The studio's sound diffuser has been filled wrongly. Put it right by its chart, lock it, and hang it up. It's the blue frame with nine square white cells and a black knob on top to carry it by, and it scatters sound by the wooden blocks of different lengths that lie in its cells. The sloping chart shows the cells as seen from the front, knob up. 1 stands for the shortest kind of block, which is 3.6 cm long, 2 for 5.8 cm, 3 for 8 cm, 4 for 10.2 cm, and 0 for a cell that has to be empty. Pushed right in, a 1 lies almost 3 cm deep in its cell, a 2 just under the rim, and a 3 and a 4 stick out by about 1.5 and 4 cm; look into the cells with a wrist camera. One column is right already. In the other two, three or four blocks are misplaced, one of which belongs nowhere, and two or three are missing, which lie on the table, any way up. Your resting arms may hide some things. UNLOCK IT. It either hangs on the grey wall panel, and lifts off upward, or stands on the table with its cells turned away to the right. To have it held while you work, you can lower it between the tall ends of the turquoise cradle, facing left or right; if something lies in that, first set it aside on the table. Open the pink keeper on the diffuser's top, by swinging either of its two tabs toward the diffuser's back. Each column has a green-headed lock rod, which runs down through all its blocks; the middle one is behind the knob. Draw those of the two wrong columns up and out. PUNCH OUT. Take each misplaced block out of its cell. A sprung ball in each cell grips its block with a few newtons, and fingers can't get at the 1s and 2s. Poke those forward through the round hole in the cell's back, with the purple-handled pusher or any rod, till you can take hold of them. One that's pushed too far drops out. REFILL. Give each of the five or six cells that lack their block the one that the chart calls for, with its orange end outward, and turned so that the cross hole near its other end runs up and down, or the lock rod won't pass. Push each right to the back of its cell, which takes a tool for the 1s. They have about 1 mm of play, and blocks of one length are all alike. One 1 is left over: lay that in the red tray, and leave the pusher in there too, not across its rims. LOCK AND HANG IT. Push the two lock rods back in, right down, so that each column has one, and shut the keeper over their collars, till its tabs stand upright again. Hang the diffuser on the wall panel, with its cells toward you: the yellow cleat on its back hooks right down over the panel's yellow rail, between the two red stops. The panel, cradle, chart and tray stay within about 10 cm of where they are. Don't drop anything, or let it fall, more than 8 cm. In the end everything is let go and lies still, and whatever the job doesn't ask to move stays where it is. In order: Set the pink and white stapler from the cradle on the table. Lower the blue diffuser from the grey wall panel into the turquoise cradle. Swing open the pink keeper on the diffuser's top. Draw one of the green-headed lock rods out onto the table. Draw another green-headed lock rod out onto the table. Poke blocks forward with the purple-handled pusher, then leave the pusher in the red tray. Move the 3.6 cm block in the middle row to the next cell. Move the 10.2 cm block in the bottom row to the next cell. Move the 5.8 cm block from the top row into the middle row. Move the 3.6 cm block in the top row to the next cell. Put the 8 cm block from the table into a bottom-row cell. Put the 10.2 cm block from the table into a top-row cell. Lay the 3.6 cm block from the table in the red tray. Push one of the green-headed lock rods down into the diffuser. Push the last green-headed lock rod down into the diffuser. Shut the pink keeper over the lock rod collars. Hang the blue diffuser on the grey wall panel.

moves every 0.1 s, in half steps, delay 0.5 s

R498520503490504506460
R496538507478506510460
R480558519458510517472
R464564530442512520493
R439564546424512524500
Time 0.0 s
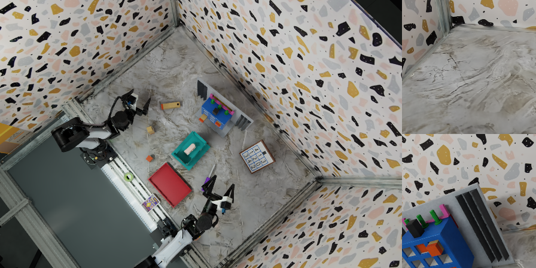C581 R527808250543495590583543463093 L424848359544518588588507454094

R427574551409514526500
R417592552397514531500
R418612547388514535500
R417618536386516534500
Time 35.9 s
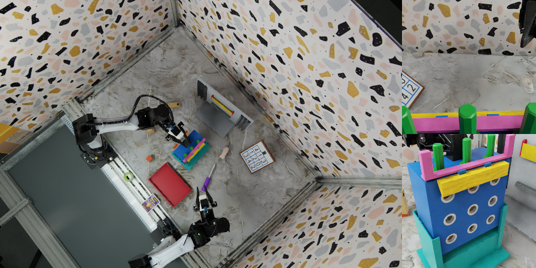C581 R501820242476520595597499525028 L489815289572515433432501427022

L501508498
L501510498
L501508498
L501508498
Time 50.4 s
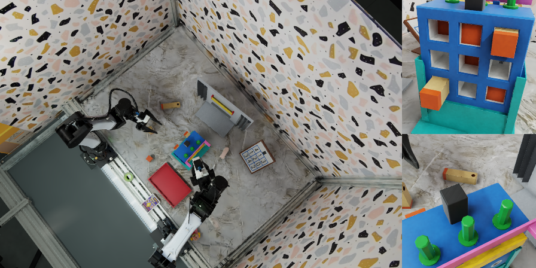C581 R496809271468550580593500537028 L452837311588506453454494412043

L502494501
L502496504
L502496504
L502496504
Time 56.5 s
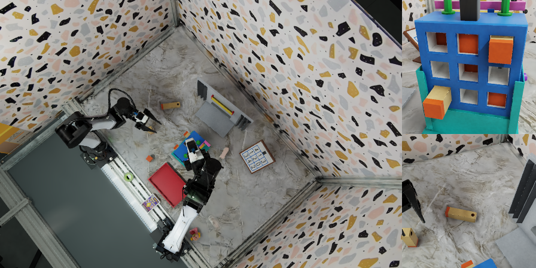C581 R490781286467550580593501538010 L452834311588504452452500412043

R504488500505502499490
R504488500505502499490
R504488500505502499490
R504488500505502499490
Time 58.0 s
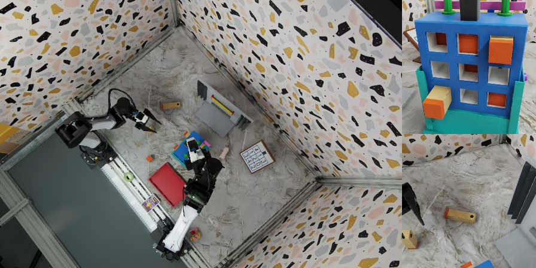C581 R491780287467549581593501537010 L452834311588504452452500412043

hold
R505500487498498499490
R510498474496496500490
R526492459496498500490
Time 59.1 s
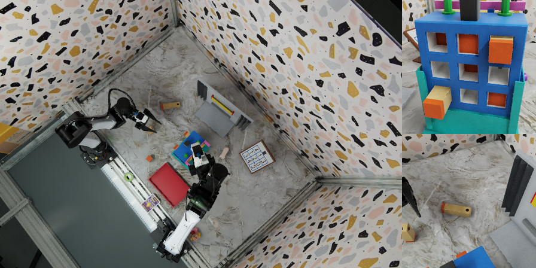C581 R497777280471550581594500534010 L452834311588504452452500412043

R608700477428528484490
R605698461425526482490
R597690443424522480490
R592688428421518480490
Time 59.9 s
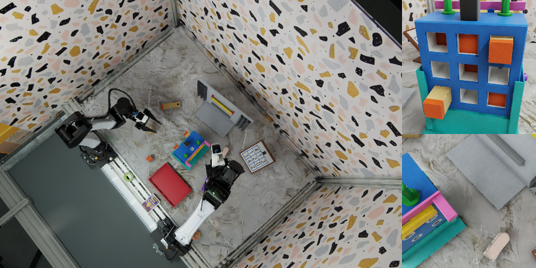C581 R520811275493582557599499514010 L452834311588504452452500412043

R550646351403494488490
R541630348404490494490
R527606356411486498490
R520588369418484502490
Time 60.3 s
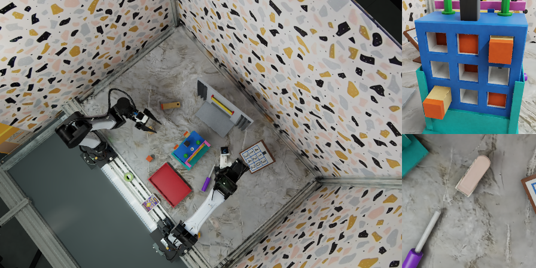C581 R531835263503597523599495509010 L452834311588504452452500412043

R511574396436486503490
R505566420449488505490
R500564444464490507490
R500566463475492507490
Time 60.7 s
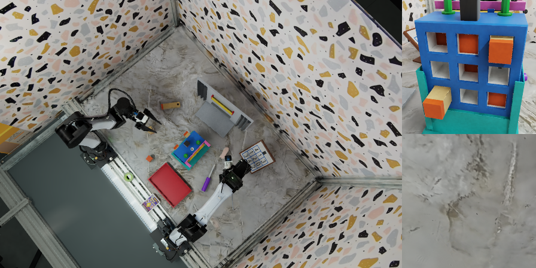C581 R538855245508598485599494512011 L452834311588504452452500412043

R498558471480494507490
R497552473482494508490
R496542475483496506490
R494540474482496508490
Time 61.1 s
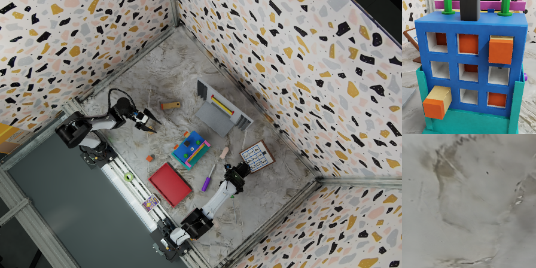C581 R540865235510593465599496516011 L452834311588504452452500412043

R491536472482496508490
R490534469479496509490
R488528468479496509490
R490524469481496510490
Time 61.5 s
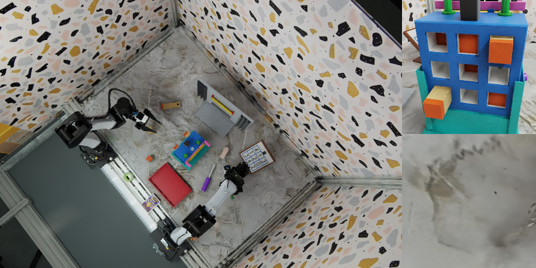C581 R540870235510593464598496517011 L452834311588504452452500412043

R489522471481496510490
R489520471481496510490
R487520470481496510490
R487520470481496510490
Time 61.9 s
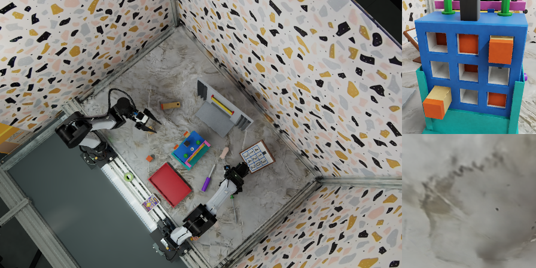C581 R540873235510593464598496517011 L452834311588504452452500412043

R488518472483496509490
R490510478486496508490
R492504486493498505490
R495500493
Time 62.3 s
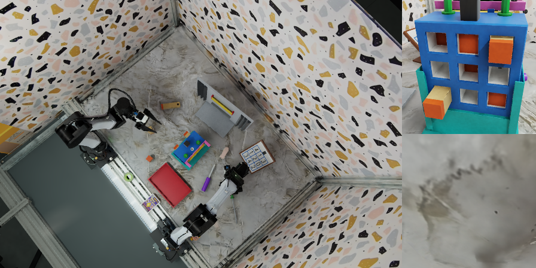C581 R540873234510593464598496517011 L452834311588504452452500412043

R498498496
hold
hold
R502496501
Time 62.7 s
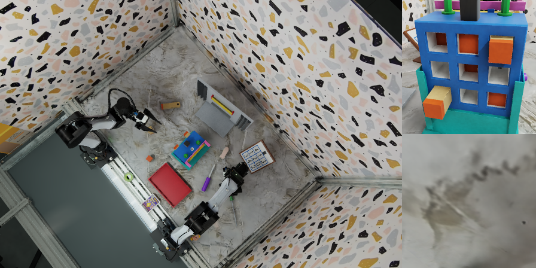C581 R539876231508590457598501519011 L452834311588504452452500412043

R502496501
R502496501
R502496501
R501496503
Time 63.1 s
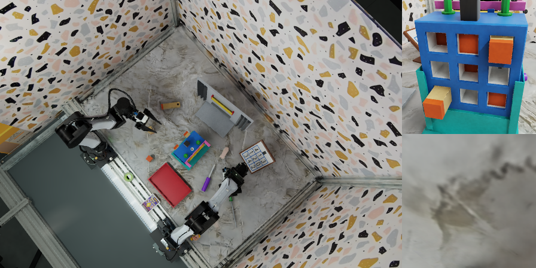C581 R539876231507590456598502519011 L452834311588504452452500412043

R501496503
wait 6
R502498501500500500524
R502498501500500500524
R502498501502500501519
R502498504
R502498504
R502498504
R497486498499500502500
R492472493498500503500
R491442492
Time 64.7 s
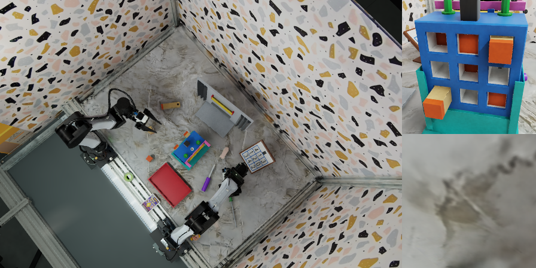C581 R538876230507589456598502519033 L452834311588504452452500412043

R491414492
R490402506508500502495
R485402514514500503494
R467418534527502509500
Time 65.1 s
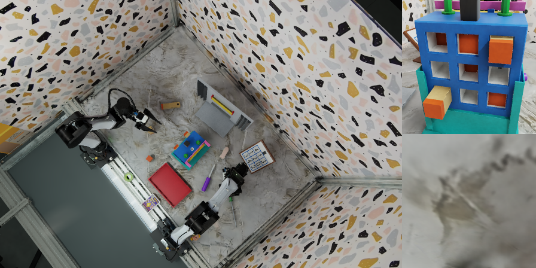C581 R539875230507589455598502519033 L452834311588504452452500412043

R451434550540502514500
R433426577563502518500
R419412606584502518500
R410396626600502518500
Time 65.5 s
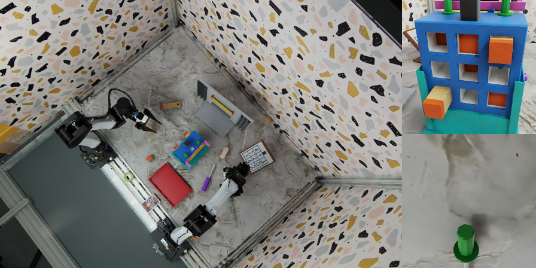C581 R539862232508590458598500519028 L452834311588504452452500412043

R404390639608502520500
R405388642612502522500
R408386645613502523500
R411384643612500522500
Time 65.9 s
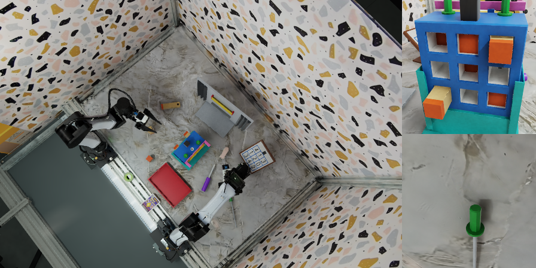C581 R533850239503598480598501517028 L452834311588504452452500412043

R416378639611500520500
R427384627600500518500
R435390613592498516500
R450404596578498512500
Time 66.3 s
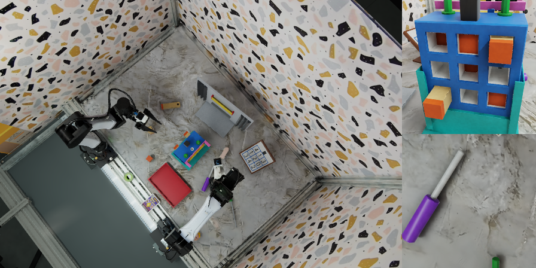C581 R519832254497596529599499516028 L452834311588504452452500412043

R457418579566498510500
R468432560552496506500
R476442546541496505500
R483452534531496502500
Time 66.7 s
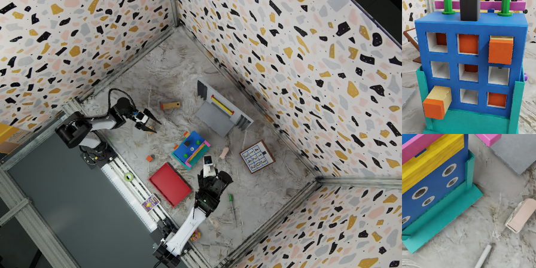C581 R506820268491574566599500514028 L452834311588504452452500412043

R485462526525496501500
R486468520521494500500
R488472516519494499500
R489474515519494499500
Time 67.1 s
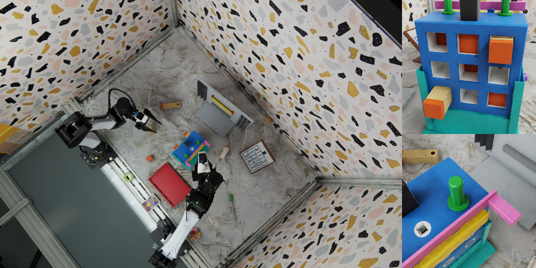C581 R501814275489559580599501513028 L452834311588504452452500412043

R489474515517494498500
R490474513517494498500
R492474514515494497500
R496478511513496498500
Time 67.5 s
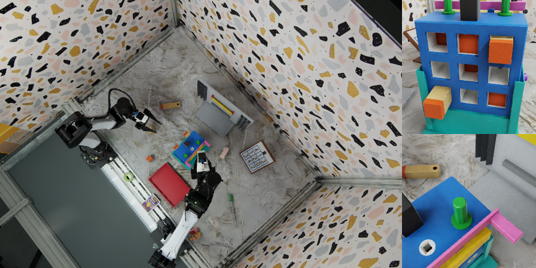C581 R501812277489556582599502512028 L452834311588504452452500412043

R498486508508498498500
R500494504
hold
hold
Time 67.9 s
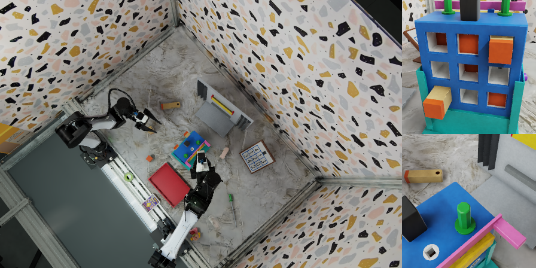C581 R500811278487553584599502514028 L452834311588504452452500412043

hold
hold
hold
R503506511500502500500
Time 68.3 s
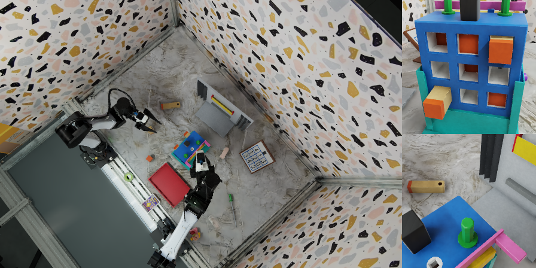C581 R499809279487549586599500515028 L452834311588504452452500412043

R503508523501504498500
R502520545
R503534564
R506548570497506501500
R509550569496506500500
R513532554498506499500
R515520543499506497500
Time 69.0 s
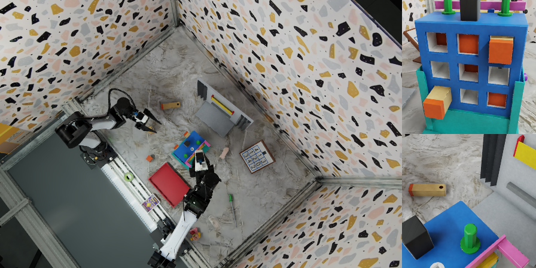C581 R498808281486548587599499516028 L452834311588504452452500412043

R516508532502506497500
R515502527502506497500
R515498522502506497500
R514498520502506497500
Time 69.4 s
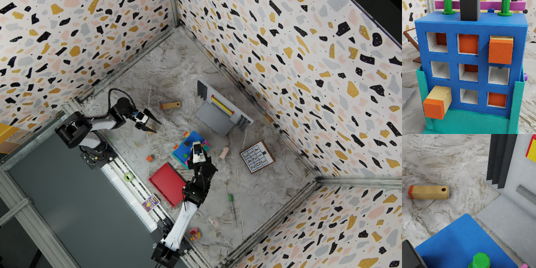C581 R495816289484550585598502518028 L452834311588504452452500412043

R515500518
R516500516
R515502513
R515502513
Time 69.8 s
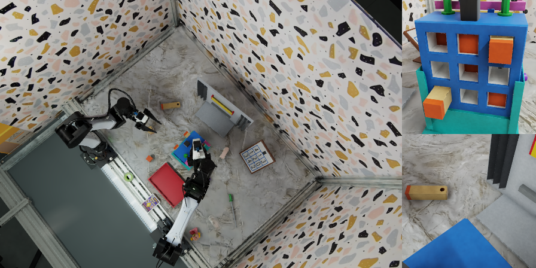C581 R495818292485550585599501517028 L452834311588504452452500412043

R512502511
R509498508
R505496503
R502496501
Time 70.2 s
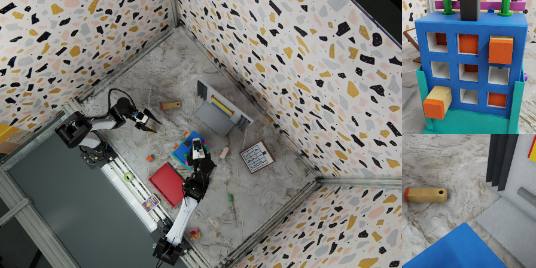C581 R496817292485549586599501516028 L452834311588504452452500412043

hold
hold
hold
R500502500499500502472
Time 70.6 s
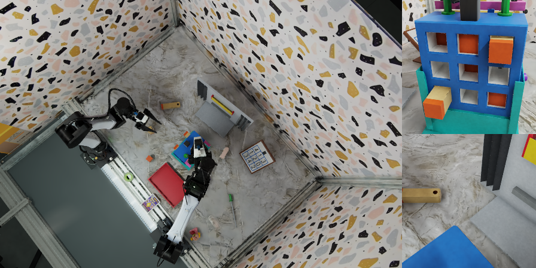C581 R497818294487550586599500515028 L452834311588504452452500412043

R500502500499500502472
R500502500500500500489
R500500500500498500491
R500502500500498500491
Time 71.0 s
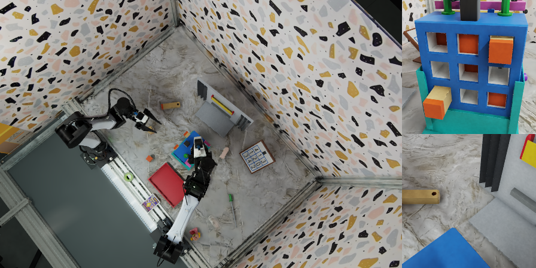C581 R497818294488550586599500514028 L452834311588504452452500412043

R498502499500498500491
hold
hold
hold
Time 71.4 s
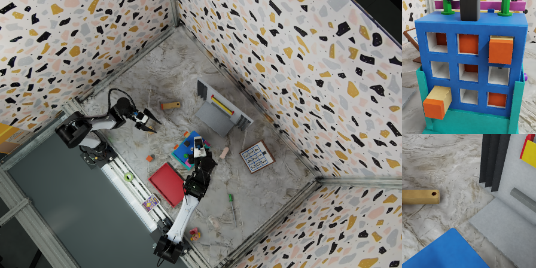C581 R497818294487550586599500514010 L452834311588504452452500412043

hold
R498492496497500501491
R499484495495500501491
R500464493494500503491
R498450492494500503491
R497432489491500504491
R494418487491500504491
R495404488491500504491
R495400485491500504491
R497414489492500502491
R499428490493500500491
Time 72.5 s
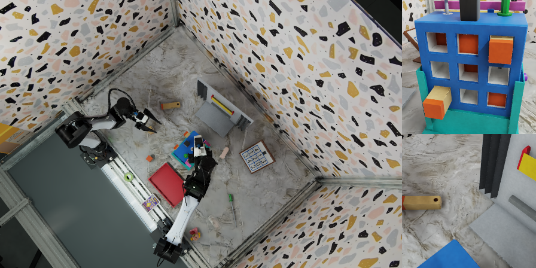C581 R497809294487550586599500515010 L452834311588504452452500412043

R498454492495500501491
R500470496
R499492495492502502491
R500500496492502502491
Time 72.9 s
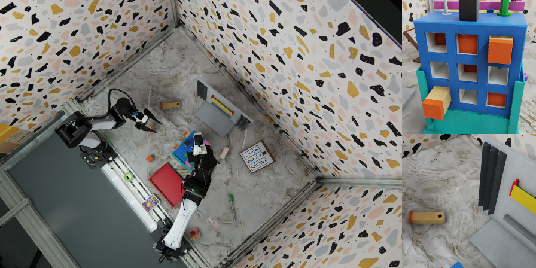C581 R497789294487549586599500515010 L452834311588504452452500412043

R499508495493502500491
R501510494495502501491
R501510494
R503510495
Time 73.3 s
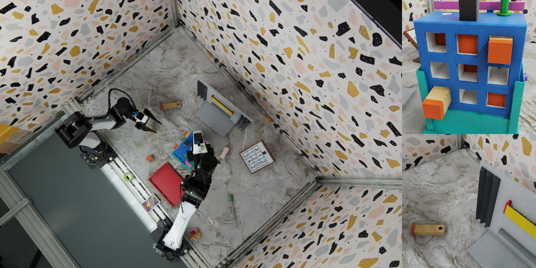C581 R498779295487547587599499515010 L452834311588504452452500412043

R501510494
R501510494
R500510496
R500508496
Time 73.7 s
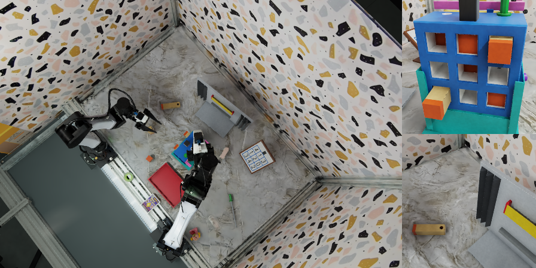C581 R497779295487548587599499515010 L452834311588504452452500412043

R502506497
R502504497
hold
hold
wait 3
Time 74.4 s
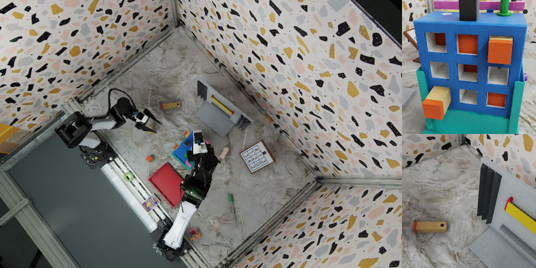C581 R497780294487549586599500515010 L452834311588504452452500412043

hold
hold
hold
hold
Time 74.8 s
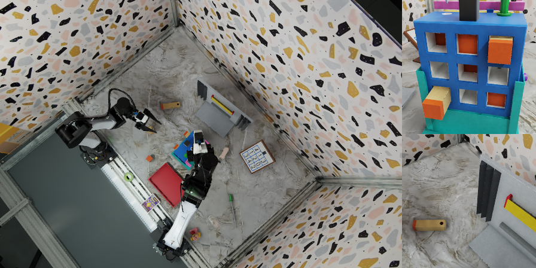C581 R498780294488550586599500514010 L452834311588504452452500412043

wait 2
R505496487500498500491
R511492476498496499491
R520490456496496500491
R527484441496496500491
R525492432489496499491
R528510419481498494491
R534556404461502492491
R525588399448502494491
R521616390437504494491
R524634382430504494491
